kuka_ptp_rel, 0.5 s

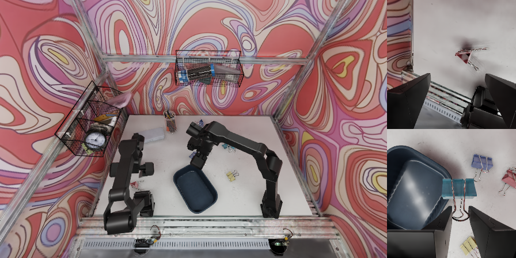R joints 57 111 107 -77 -1 -6, 214 35 157, 7 14 -99, 89 -45 0, 17. L joints 7 59 53 -87 -20 -7, 112 377 139, -10 33 -94, 21 -92 -34, 69. Camera -206 81 883, 64 0 -76, 1 -100 1

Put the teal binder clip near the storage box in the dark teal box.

R: PTP_REL {A1 9.97, A2 -1.34, A3 -9.04, A4 8.08, A5 2.53, A6 15.41}
R: GRIP(0.0)
L: GRIP(70.2)
